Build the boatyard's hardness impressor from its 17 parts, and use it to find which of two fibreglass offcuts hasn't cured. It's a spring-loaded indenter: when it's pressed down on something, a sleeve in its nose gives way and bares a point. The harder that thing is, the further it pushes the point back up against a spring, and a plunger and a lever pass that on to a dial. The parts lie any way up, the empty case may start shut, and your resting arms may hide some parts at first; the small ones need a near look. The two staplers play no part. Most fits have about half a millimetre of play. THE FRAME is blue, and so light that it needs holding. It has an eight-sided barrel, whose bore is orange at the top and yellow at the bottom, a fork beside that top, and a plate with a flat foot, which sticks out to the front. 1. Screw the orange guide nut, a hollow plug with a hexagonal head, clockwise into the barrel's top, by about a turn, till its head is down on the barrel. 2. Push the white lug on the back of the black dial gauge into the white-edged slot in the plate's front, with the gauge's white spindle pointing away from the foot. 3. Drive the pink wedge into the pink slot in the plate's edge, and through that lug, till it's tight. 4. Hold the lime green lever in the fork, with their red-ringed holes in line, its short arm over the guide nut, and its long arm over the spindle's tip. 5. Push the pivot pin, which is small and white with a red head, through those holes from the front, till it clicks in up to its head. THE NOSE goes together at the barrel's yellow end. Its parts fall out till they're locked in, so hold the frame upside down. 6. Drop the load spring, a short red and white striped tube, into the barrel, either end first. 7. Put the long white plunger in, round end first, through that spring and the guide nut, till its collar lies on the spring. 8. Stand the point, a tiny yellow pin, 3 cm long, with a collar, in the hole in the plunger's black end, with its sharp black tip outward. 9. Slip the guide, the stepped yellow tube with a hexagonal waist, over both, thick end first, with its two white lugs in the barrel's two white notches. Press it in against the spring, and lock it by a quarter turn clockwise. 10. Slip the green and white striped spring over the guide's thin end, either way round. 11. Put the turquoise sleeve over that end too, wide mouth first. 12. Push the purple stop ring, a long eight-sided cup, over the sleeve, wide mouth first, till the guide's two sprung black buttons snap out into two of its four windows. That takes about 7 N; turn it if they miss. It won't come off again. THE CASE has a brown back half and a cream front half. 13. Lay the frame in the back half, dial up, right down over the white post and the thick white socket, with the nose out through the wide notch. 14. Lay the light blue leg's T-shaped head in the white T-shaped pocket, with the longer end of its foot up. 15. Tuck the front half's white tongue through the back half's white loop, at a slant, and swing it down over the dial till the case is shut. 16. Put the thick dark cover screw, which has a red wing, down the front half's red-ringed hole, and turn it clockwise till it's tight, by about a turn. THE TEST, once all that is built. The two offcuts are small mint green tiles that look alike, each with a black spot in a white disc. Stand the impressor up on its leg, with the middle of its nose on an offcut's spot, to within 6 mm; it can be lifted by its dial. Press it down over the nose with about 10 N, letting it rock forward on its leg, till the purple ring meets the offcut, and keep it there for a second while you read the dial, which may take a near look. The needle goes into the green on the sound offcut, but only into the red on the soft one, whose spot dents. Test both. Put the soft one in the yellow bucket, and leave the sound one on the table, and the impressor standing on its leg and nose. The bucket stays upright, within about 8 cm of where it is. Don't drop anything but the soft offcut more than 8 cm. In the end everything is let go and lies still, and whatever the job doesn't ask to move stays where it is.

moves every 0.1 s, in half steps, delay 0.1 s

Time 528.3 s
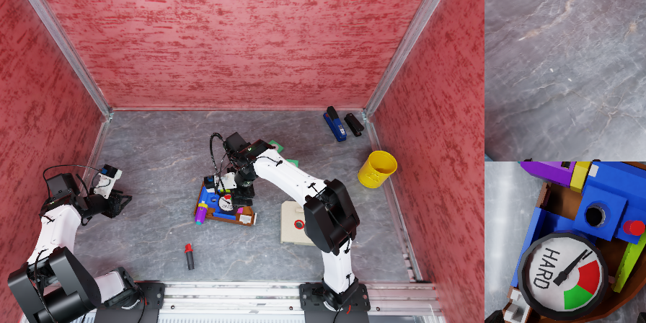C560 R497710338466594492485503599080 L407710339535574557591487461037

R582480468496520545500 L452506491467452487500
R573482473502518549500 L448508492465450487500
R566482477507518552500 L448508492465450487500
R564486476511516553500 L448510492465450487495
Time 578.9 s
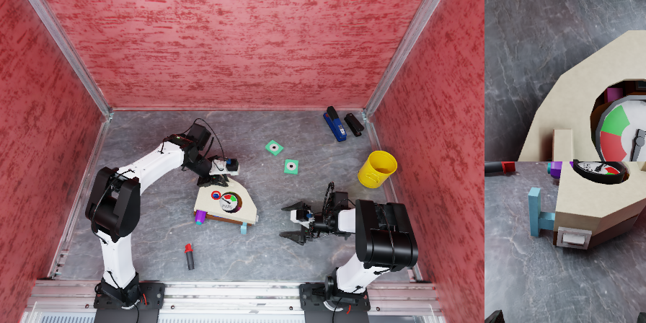C560 R536724322407532517513487598080 L491714352563577488485497401012

L481524505506504498490
L481522505507504502490
L481522505508504506490
L478524504506504507490
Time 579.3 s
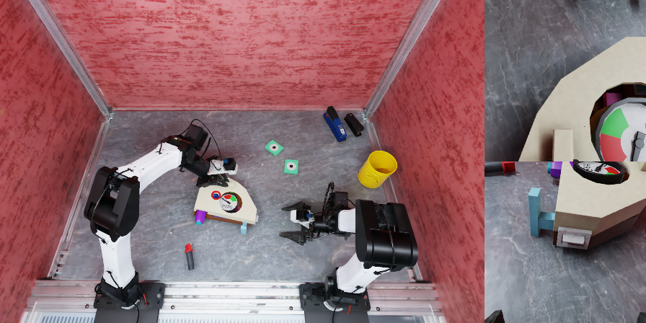C560 R536724322407532517513487598080 L491714352567573487485496401012

L478524504507504509490
L478524504507504509490
L478524504507504509490
L476518509501504498490
L474514512495502489490
L474514512495502489490
L478516510496502493490
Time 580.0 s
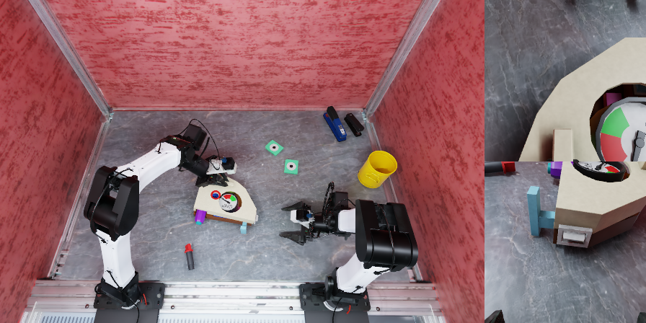C560 R536724322407532517513487598080 L490713352569571486485496401012

L482518509
L484520509
L482518509
L481518507
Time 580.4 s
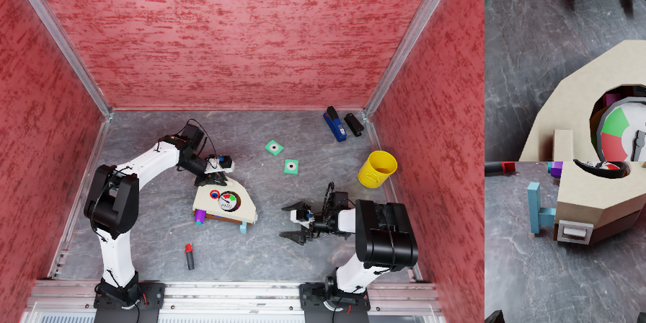C560 R536724322407532517513487598080 L490713352571568485485494401012

L481518507
L481518507
L481518507
L481518507
L483518507
L483518507
L483518507
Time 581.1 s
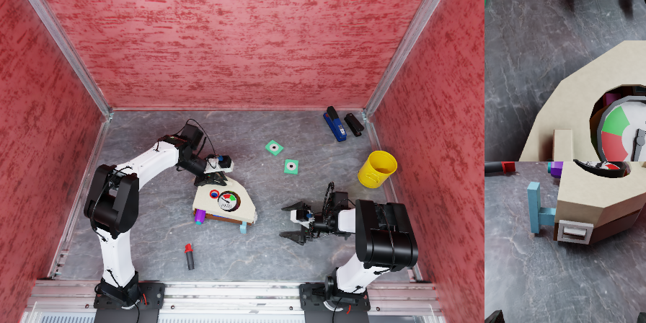C560 R536724322407532517513487598080 L489713352572568485484495401012

L482516509499502498490
L478516510494502493490
L480516510496502493490
L487504506496500493490
L495488504
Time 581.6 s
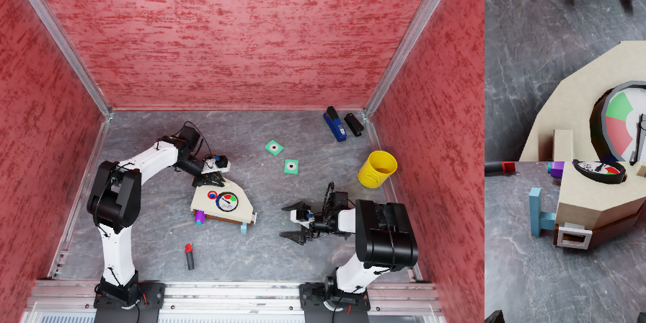C560 R536724322407532517513487598080 L487717353574565482484490402012

L495488504
L495488504
L495488504
L495488504
L495488504
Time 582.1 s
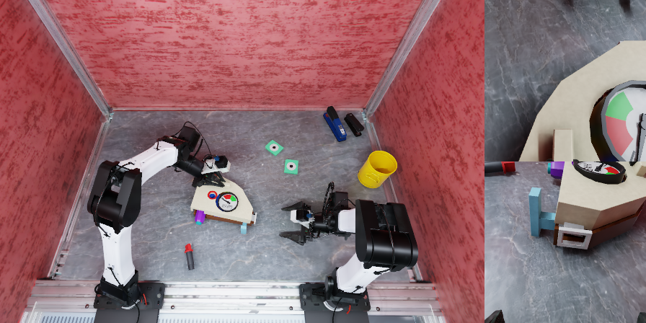C560 R536724322407532517513487598080 L487717353574565482484491402012

L495488504
L495490504
L495490504
L497490503
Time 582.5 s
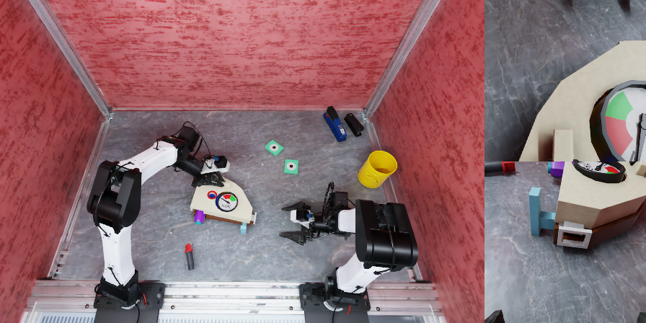C560 R536724322407532517513487598080 L487717353574564482483491402012

L499490502
L501492502
L501494502
L502496501
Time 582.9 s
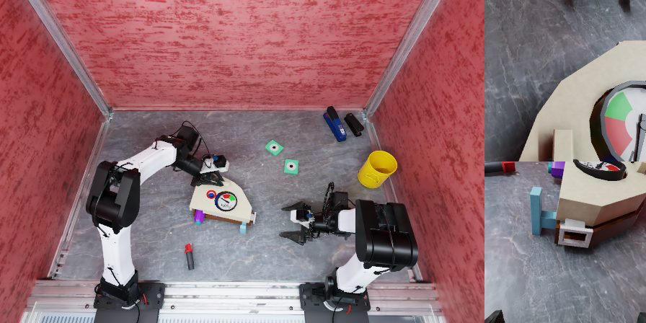C560 R536724322407532517513487598080 L486716353574565482484492402012

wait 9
L501500502
hold
hold
hold
hold
hold
L501504502499500496490
L501506502498500494490
L498510501498500492490
L498512501497500490490
L498514501497500488490
L498518499496500487490
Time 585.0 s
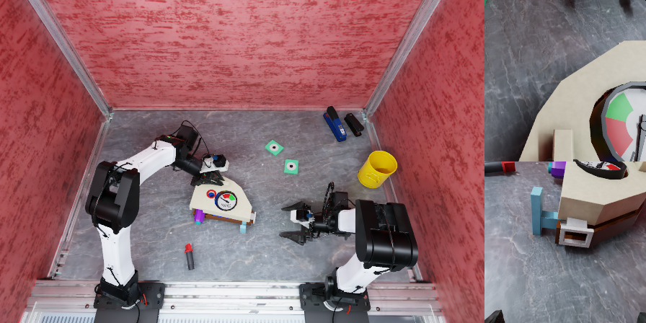C560 R536724322407532517513487598080 L486715354575564483484493402012

L499520496495500489490
L499520496495500491490
L501520496496502493490
L501520496496502493490
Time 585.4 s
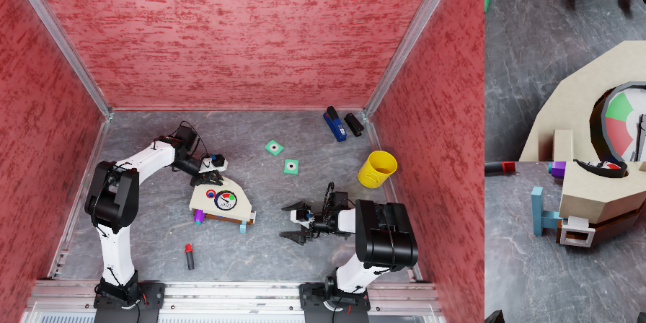C560 R536724322407532517513487598080 L486716354576563483484492402012

L501520496496502493490
L501520496496502493490
L501520496496502493490
L503520495496502495490
L503520495
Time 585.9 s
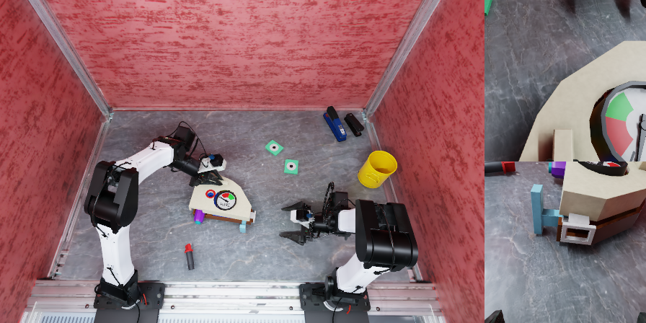C560 R536724322407532517513487598080 L485715354578560483484492402012

L505520495
L503520495
L501518496
L501516496
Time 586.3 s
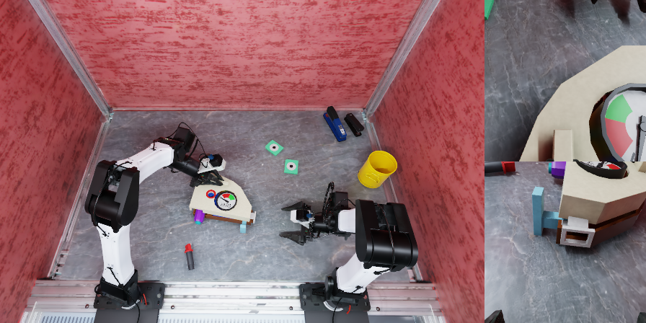C560 R536724322407532517513487598080 L486716354580558482484492402012

L501516496
L504496493510502505490
L505476490520500505490
L507472490520500513490
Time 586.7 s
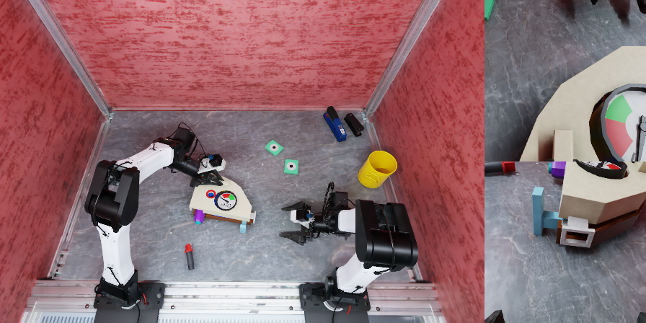C560 R536724322407532517513487598080 L486716354580557483484493401012

L509468493516500520490
L512464497512500528490
L508458498509498533490
L508456498510496535490
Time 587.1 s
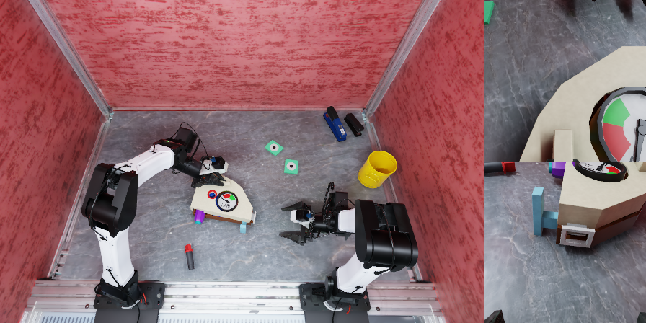C560 R536724322407532517513487598080 L487715353577562486483498401012

L507458496510496535490
L505462495509496533490
L503466495507494531490
L499472496505494526490
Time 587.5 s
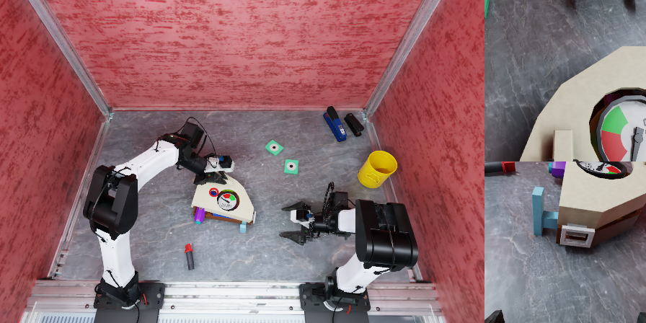C560 R536724322407532517513487598080 L489712353570571487482499402012

L496476495505494519490
L493478496504496515490
L493480498506496513490
L495478497506496513490
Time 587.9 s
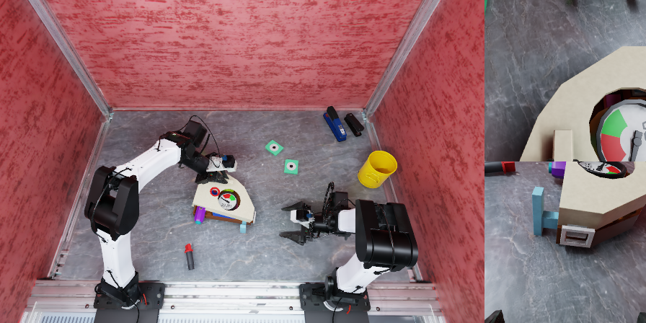C560 R536724322407532517513487598080 L490711353567573487483499402012

L493478498506496513490
L493480498505496511490
L491486498503496510490
L492490500
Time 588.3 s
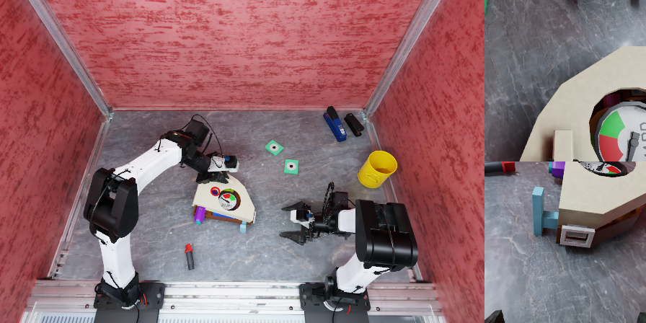C560 R536724322407532517513487598080 L491709353564576489483500401012

L494496500
hold
hold
hold
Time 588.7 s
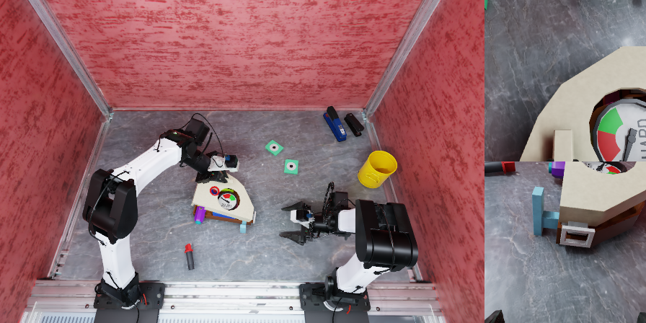C560 R536724322407532517513487598080 L490708353562578490484500401012

L494498500499498498490
L490496501
L490496501
L494498500
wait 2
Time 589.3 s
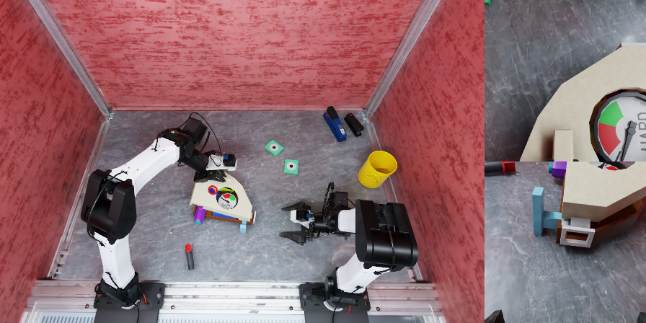C560 R536724322407532517513487598080 L488708353562578491486500401012

hold
hold
hold
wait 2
L504500499
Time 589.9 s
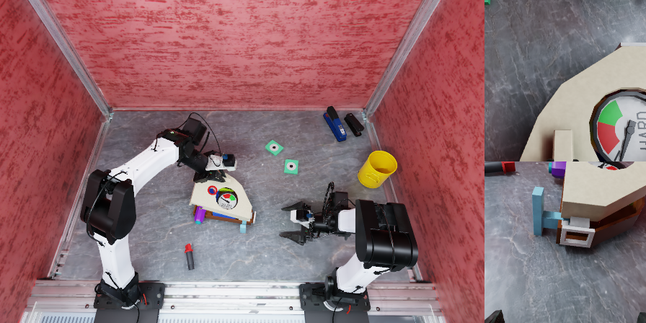C560 R536724322407532517513487598080 L488708353562578491486500401012

hold
L504498501
L504498501
L504498501
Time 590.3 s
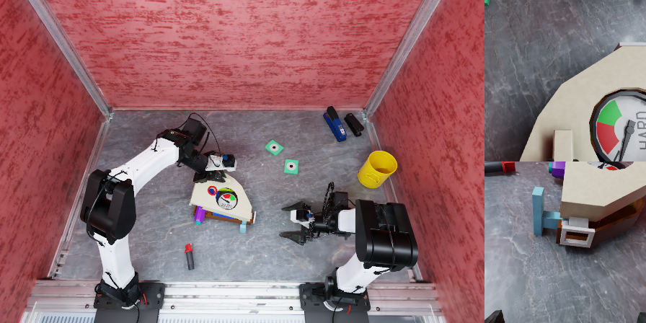C560 R536724322407532517513487598080 L488708353562578491485500401012

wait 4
L506500498
L509502495499502498490
L509502495
L509504495
L507504496
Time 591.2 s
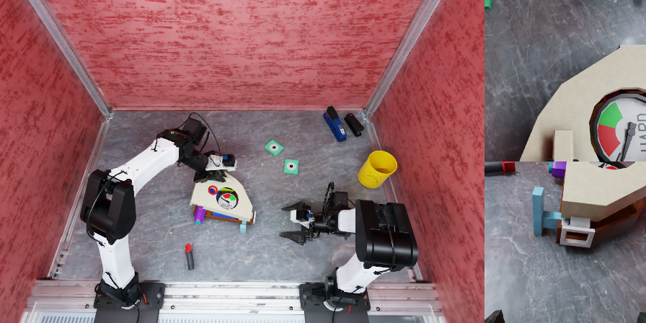C560 R536724322407532517513487598080 L489708353563577491485501401012

L505506496
L505506495
L505506495
L505506495
L503506495
L503506495
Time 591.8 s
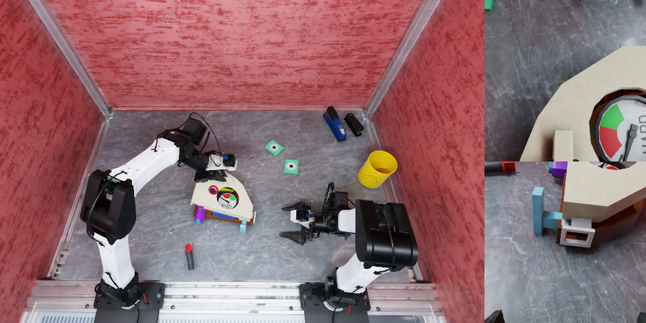C560 R536725322407532517513487598080 L489708353563577491485502401012

L501506496
L499506498
L499506498
L499504498
L499504498
hold
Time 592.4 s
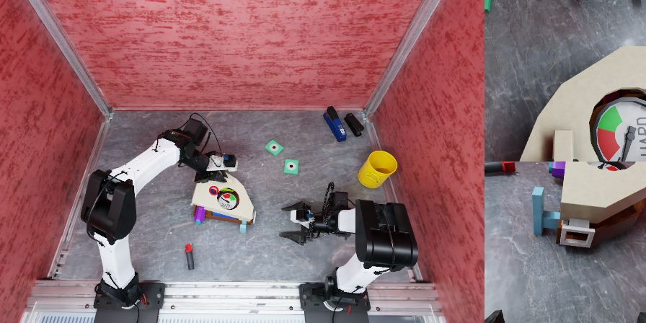C560 R536725322407532517513487598080 L489708353563577491485501401012

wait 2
L502504499
L504504499
L504506499
L504506501499500498490
L501508504
L498510507498500494490
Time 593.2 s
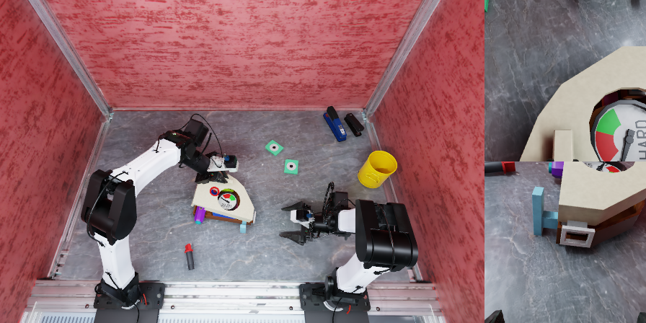C560 R536725322407532517513487598080 L490708352563577490485500401012

L496512507498500492490
L495516505497500490490
L493516504497500488490
L490516503497500488490
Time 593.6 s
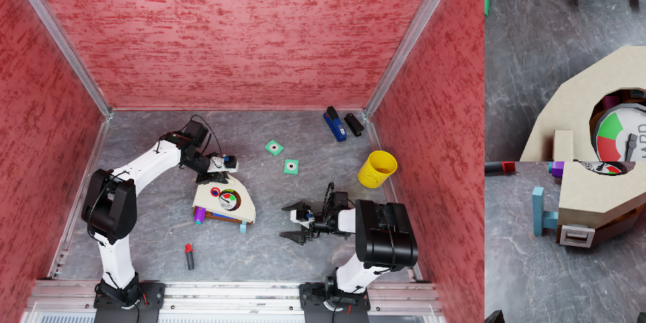C560 R536725322407532517513487598080 L491709352566574490484500401012

L493510504499502490490
L495506504500502494490
L497504503
L497504503
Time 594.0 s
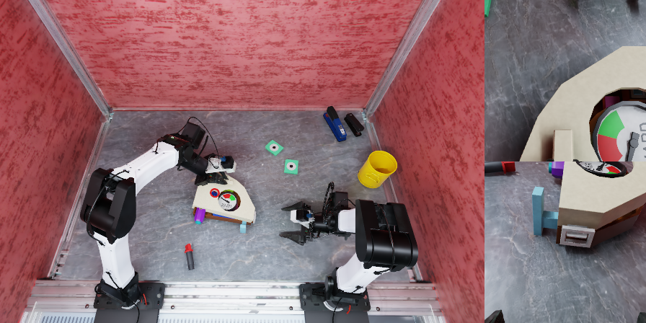C560 R536725322407532517513487598080 L490711352569572489485500401012

L497504503
L495504504
L495504504
L496504501
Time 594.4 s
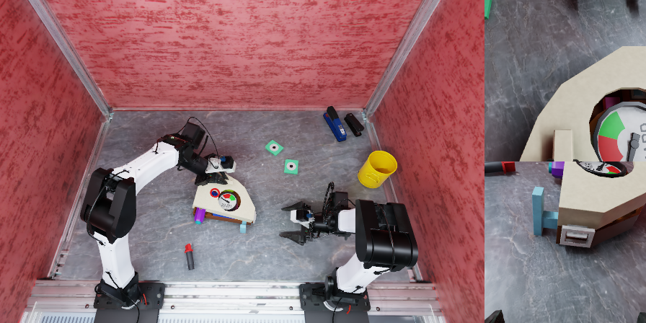C560 R536725322407532517513487598080 L490711353569571489484500401012

hold
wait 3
L496502501499500496490
L494504502500500494490
L494506502499500490490
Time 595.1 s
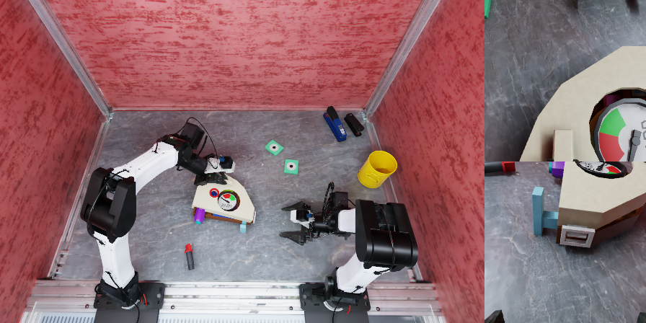C560 R536725322407532517513487598080 L489711353570571489484500401012

L496508501499500490490
L499506502499500490490
L499506502499500490490
L501504502500500492490
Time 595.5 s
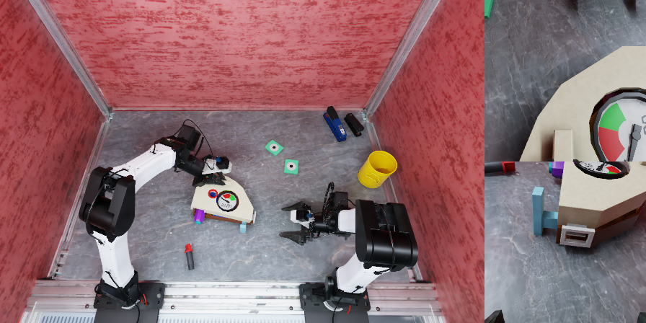C560 R536725322407532517513487598080 L488713353573567489485500401012

hold
hold
hold
hold
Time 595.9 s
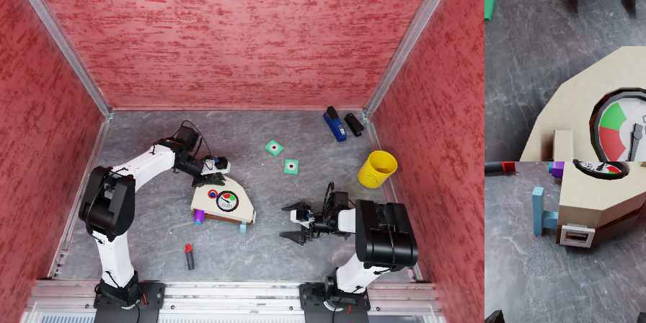C560 R536725322407532517513487598080 L488713353575565488485500401012

hold
hold
hold
L498504501499500498490
L498506501498502494490
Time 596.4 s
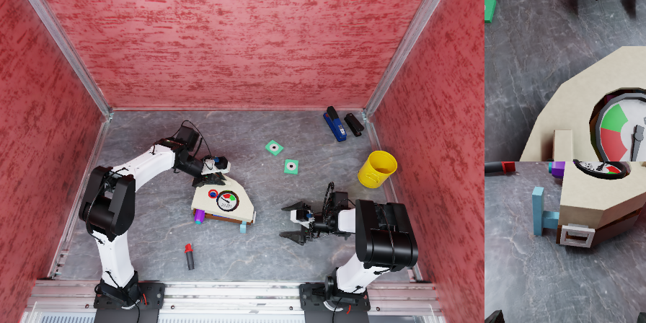C560 R536725322407532517513487598080 L488713353575565489485500401012

L496508501500500492490
L494508502500500492490
L496504501500500492490
L497504503500500492490
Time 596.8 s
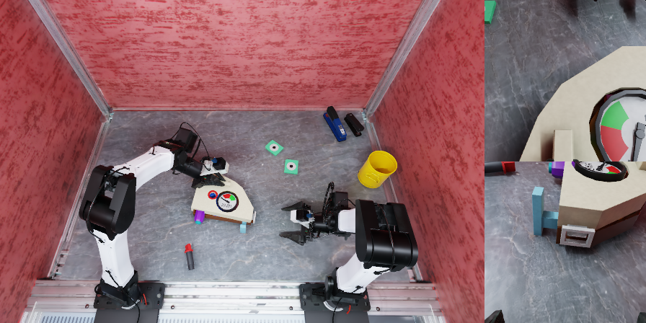C560 R536725322407532517513487598080 L488714353578562488485500401012

L499502502500502494490
hold
hold
hold
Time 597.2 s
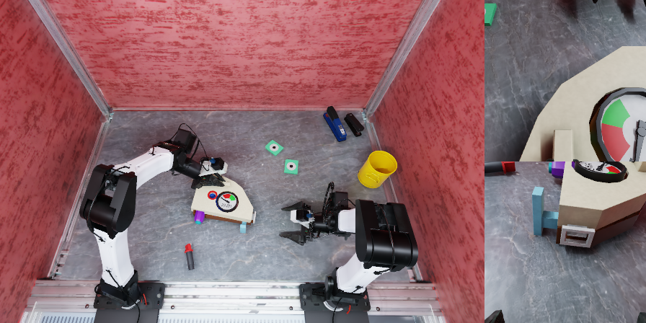C560 R536725322407532517513487598080 L487715353579560487484500401012

hold
L500500500
L500502500499500496490
L502504501
L502504499498498494490
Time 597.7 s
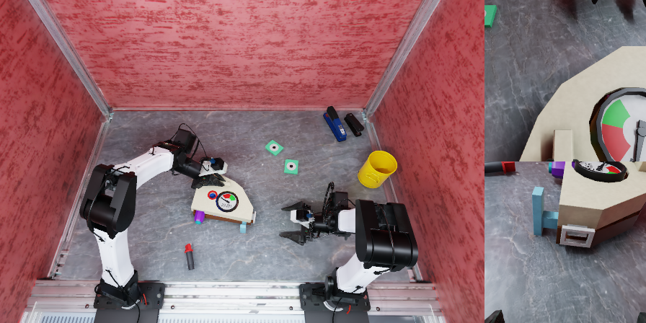C560 R535725322407532517513487598080 L487715353580559487484500401012

L500506500498498494490
L500506500498498494490
L500504500
L500506500498500494490
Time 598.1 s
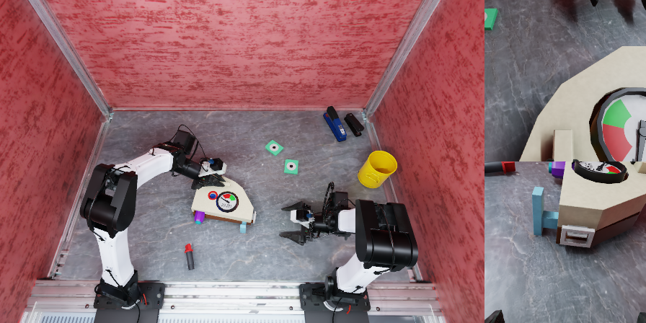C560 R535725322407532517513487598080 L488716353581557487484501401012

L500506500
L500504500
hold
hold
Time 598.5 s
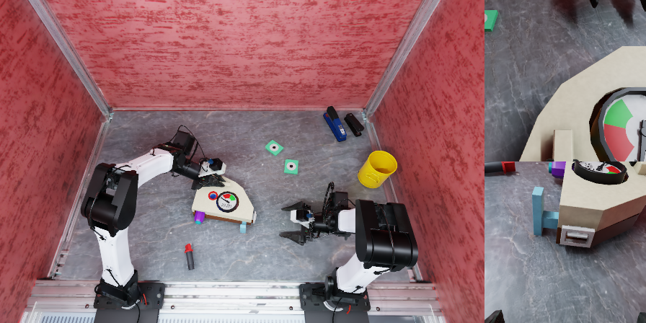C560 R535725322407532517513487598080 L488716353582555487484501401012

hold
L498502501
L498504501499500496490
L498506501
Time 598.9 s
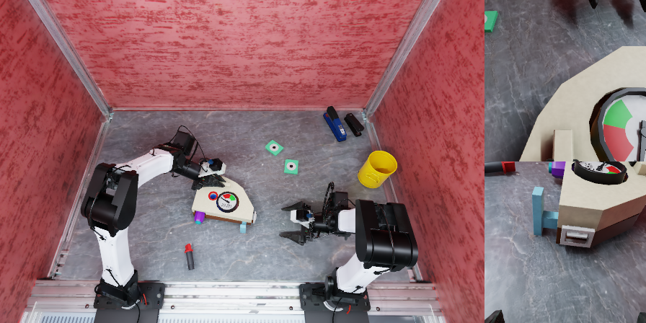C560 R535725322407532517513487598080 L488716353583555487484501401012

L498506501498500494490
L498506501
L498506501500500494490
L500506500
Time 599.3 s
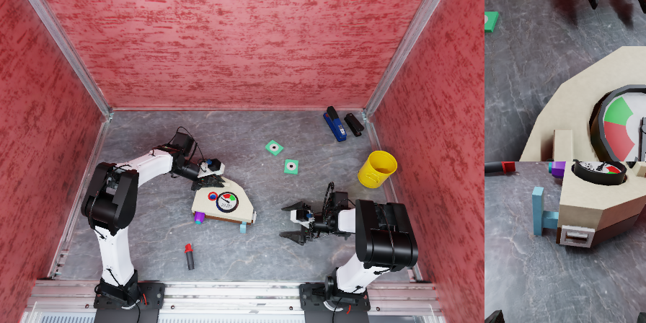C560 R535725322407532517513487598080 L487717353584553487484500401012

L500506500498500494490
L501504502
hold
hold
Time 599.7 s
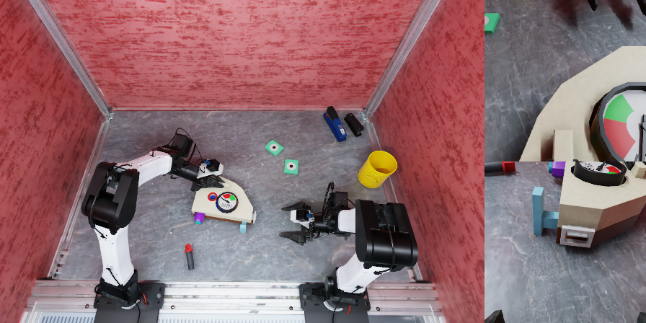C560 R535725322407532517513487598080 L487718353585551486484500401012

hold
hold
L500500500500500500514
L500500500500500500513
L486492502500500500512
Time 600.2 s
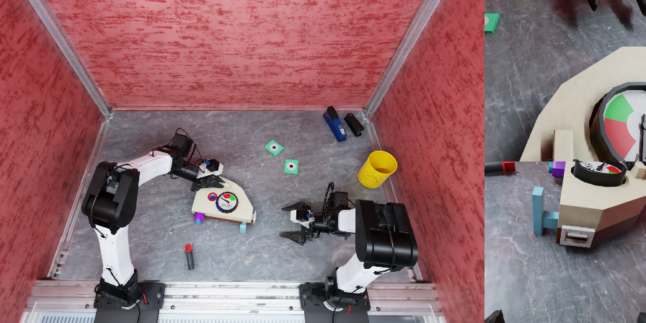C560 R535725322407532517513487598080 L487718353585550486484500401018

L472484504
L449460502500502506500
L434438500499504511500
L450422477502516522500
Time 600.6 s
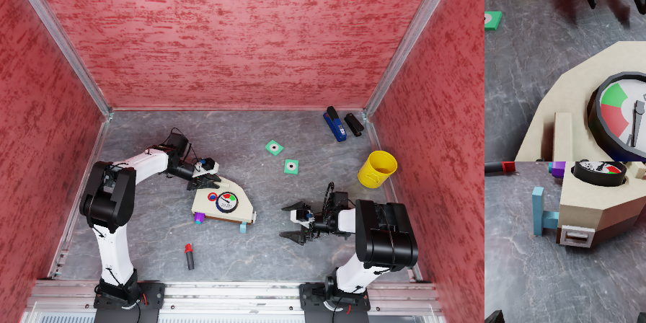C560 R535725322407532517513487598080 L482716354586550487485499401024

L468422445503528532500
L479436419508536541500
L481448405513540544500
L477464407519540545500
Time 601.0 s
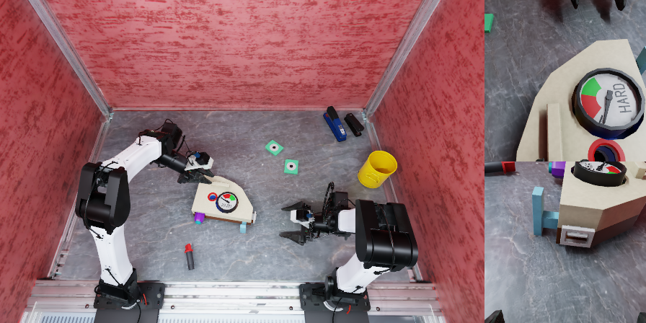C560 R535725322407532517513487598080 L478707351578559480475501403024

L471476415525538543500
L468486424529538542500
L464494425529540542500
L463500427527540542500
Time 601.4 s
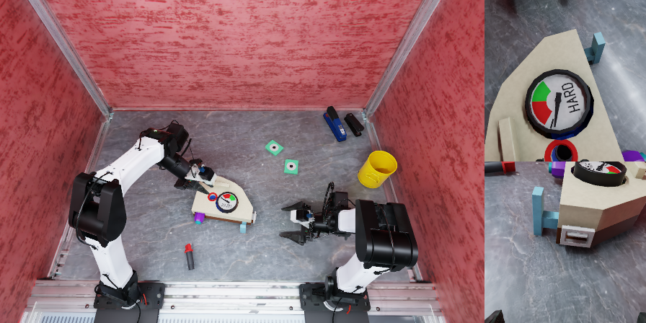C560 R535725322407532517513487598080 L477704340564573474456507410024

L461502430523540543500
L462502432521540546500
L462500432518540547500
L460498432516540549500
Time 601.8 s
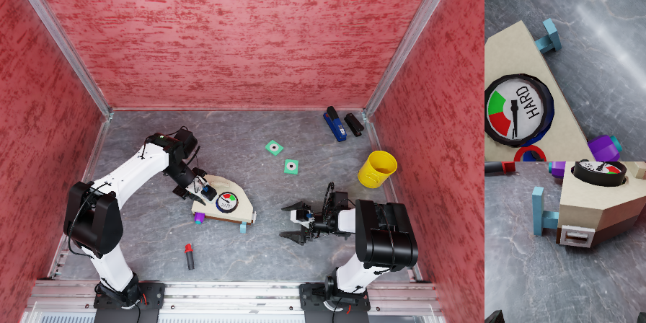C560 R535725322407532517513487598080 L476705331545585472438508422024

L457496435514538550500
L451494439514538550500
L449492444514538550500
L446496449512538551500
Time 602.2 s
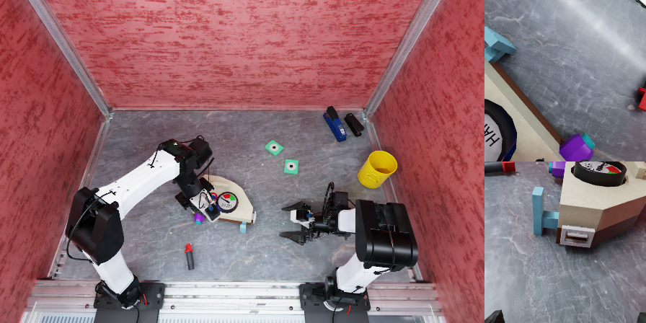C560 R535725322407532517513487598080 L475706322523593471423499436024

L447500453509538552500
L448514457503536553500
L449526460497536555500
L450540464491534557500
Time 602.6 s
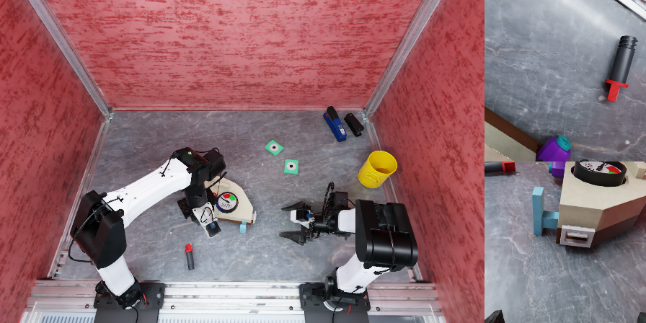C560 R535725322407532517513487598080 L473708315500596472414486452024

L452540470491530555500
L456526477492524544500
L455514482496520537500
L456508484496516530500
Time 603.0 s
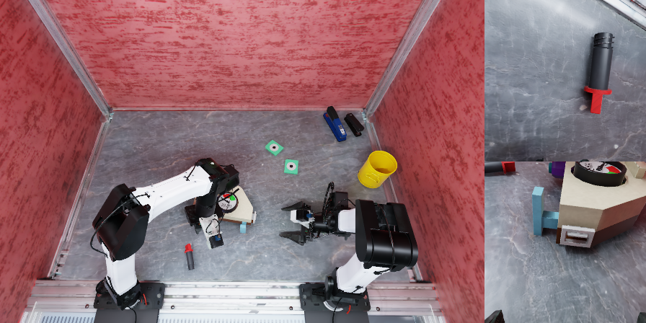C560 R535725322407532517513487598080 L471717311479592468413467464024

L458506483498514528500
L460506482497514526500
L462506484496514524500
L465504487498512521500
